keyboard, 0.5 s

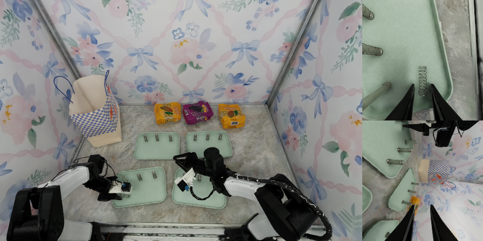R -41 726 386, -87 25 42, -25 -97 6, 30. L -308 857 282, 42 91 -5, -9 -2 -100, 31. Camera 878, -3 76 64, 100 3 0

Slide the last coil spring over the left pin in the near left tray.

L> w1 x31
